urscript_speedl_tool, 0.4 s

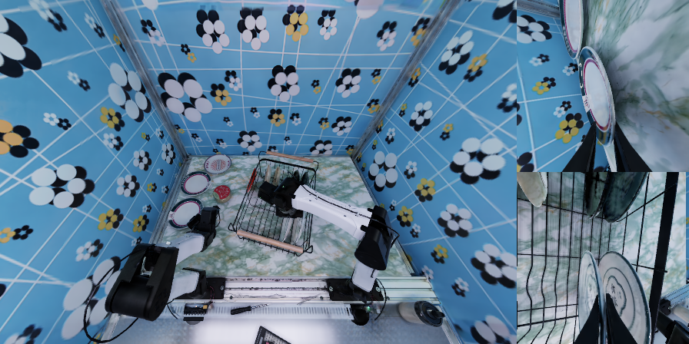R 142 642 308, 32 91 27, 94 -28 -18, 6. L -316 755 313, -63 57 53, 47 82 -33, 23. Camera 798, 0 77 64, 100 0 0

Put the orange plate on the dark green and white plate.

speedl(in_tool([0.020, 0.008, -0.042, -0.01, -0.01, -0.01]), a=5) # right
rq_move(255) # right
speedl(in_tool([0.011, 0.020, -0.083, -0.33, 0.20, -0.02]), a=5) # left
rq_move(173) # left
